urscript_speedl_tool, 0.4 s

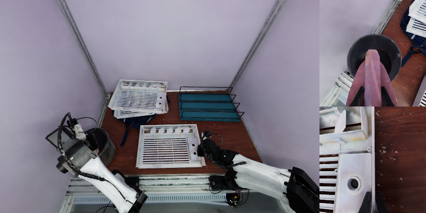R 252 820 321, -16 77 62, 98 19 1, 4. L -347 551 239, -40 75 53, 85 9 51, 18. Camera 861, -1 78 63, 100 1 0

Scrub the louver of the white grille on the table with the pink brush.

speedl(in_tool([0.000, 0.000, 0.000, 0.00, 0.00, 0.00]), a=5) # right
rq_move(255) # right
speedl(in_tool([0.005, -0.008, 0.127, -0.06, -0.27, -0.08]), a=5) # left
rq_move(255) # left
